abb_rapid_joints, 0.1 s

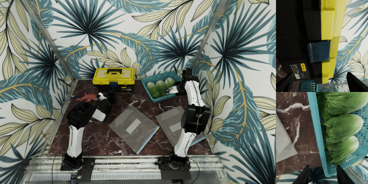R joints -11 110 104 -62 -9 -112, 453 -369 171, 39 7 -92, 90 19 40, 48. L joints -25 126 51 80 -18 -87, 503 124 126, 99 -13 7, -8 -1 100, 94. Camera -109 -63 883, 62 -2 -79, -1 -100 1
T_ROB_R: MoveAbsJ [-11.5,110.1,104.4,-61.6,-8.7,-111.7], vmax, fine, tool0;
T_ROB_R: g_MoveTo 47.9;
T_ROB_L: MoveAbsJ [-25.3,125.7,51.3,80.2,-17.9,-87.1], vmax, fine, tool0;
T_ROB_L: g_MoveTo 94.4;

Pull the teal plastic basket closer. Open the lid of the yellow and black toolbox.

T_ROB_R: MoveAbsJ [-11.0,111.1,105.8,-64.5,-8.5,-112.7], vmax, fine, tool0;
T_ROB_R: g_MoveTo 46.7;
T_ROB_L: MoveAbsJ [-25.3,126.8,52.2,81.2,-18.4,-87.6], vmax, fine, tool0;
